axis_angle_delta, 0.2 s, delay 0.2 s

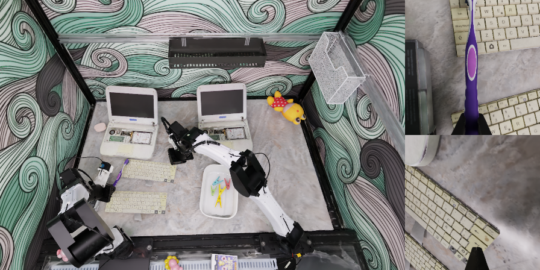R 342 132 45, -2 42 -91, 34 -85 -40, 0. L 229 391 42, 43 -24 -87, -29 -95 12, 13. Camera -111 33 987, 53 -3 -84, -3 -100 1

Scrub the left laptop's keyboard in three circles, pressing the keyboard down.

right position: 0.0 0.2 0.1; rotation: 0.57 -0.78 0.23 0.4
left position: 0.1 0.1 0.0; rotation: 0.89 -0.46 0.03 0.5; gripper: 0.0
